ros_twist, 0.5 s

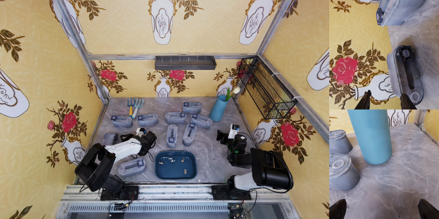R 337 -351 80, 93 -7 -36, -12 -98 -12, 92. L 271 307 127, 55 76 -34, -20 -27 -94, 38. Camera -135 48 886, 64 1 -76, 0 -100 -1

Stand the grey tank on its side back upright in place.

right_twist: {linear: {x: 0.000, y: 0.000, z: 0.000}, angular: {x: 0.00, y: 0.00, z: 0.00}}
right_gripper: {position: 0.092}
left_twist: {linear: {x: 0.017, y: 0.095, z: -0.137}, angular: {x: 0.15, y: -0.01, z: 0.38}}
left_gripper: {position: 0.038}
